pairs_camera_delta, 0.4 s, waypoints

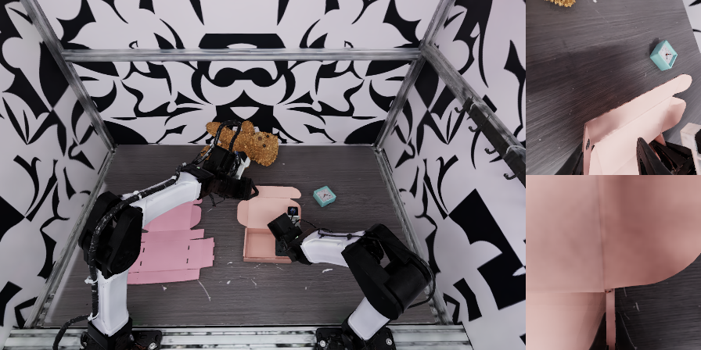R 90 223 928, 2 16 99, 100 3 -2, 5. L -42 56 919, 56 22 80, 81 2 -58, 45. Camera 878, 1 -63 -78

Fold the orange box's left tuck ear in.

R: position x=+1 y=+0 z=+0 rotation rx=+0.1 ry=+0.3 rz=+0.3 grip=-5 | L: position x=-8 y=+4 z=+4 rotation rx=-0.2 ry=-15.4 rz=+0.6 grip=-11
